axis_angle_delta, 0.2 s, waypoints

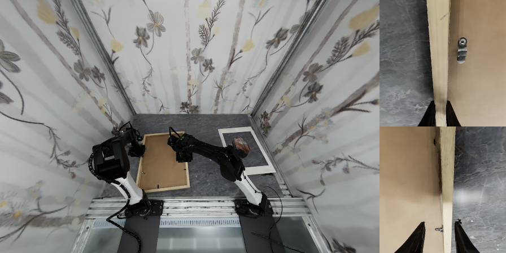R 256 86 54, -1 0 -100, 7 -100 0, 36. L 308 401 26, -4 -5 -100, 10 -99 4, 14. Camera -55 61 802, 63 -1 -77, -1 -100 1

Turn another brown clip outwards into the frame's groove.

right position: 0.0 0.0 0.0; gripper: 3.6
left position: 0.3 0.6 0.5; rotation: 0.61 -0.66 -0.44 2.2; gripper: 0.0
